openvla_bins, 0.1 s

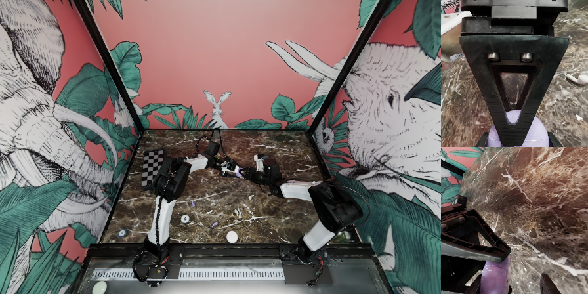R 122 134 933, -66 -11 74, 67 36 65, 47. L 94 130 940, 91 36 20, -33 93 -18, 49. Camera 887, 0 -63 -77

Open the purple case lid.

130 128 128 128 128 128 125 128 128 128 128 128 128 105
